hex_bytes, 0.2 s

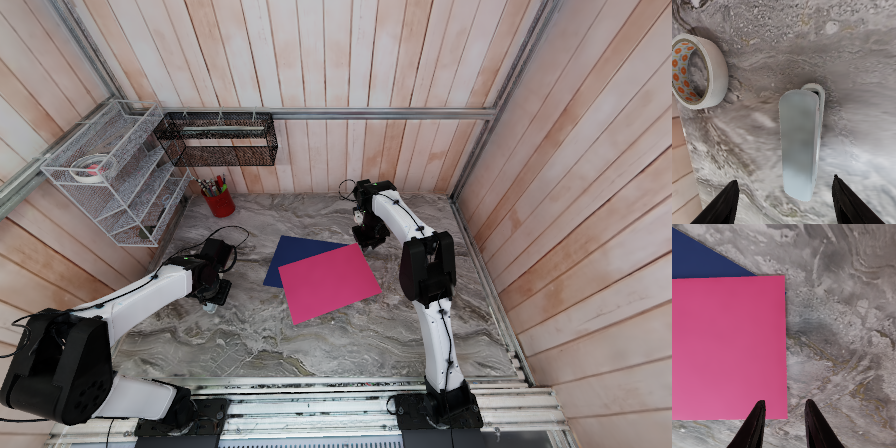R 106 713 488, 0 100 -1, 95 0 33, 31. L -377 725 336, -39 89 25, 91 42 -8, 67. Camera 800, 0 77 64, 100 0 0

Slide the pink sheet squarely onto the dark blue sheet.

800800800800800800AEE8357D381465E86B7B3483
